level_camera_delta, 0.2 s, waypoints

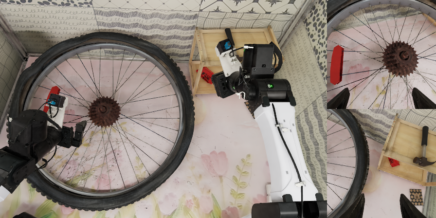R 203 579 428, -18 71 68, 92 -13 38, 54. L -265 661 310, 18 61 77, 97 4 -25, 93. Camera 881, 3 88 47, 100 -4 0

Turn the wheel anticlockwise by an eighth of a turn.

R445551451486479485501 L541519432479530530500
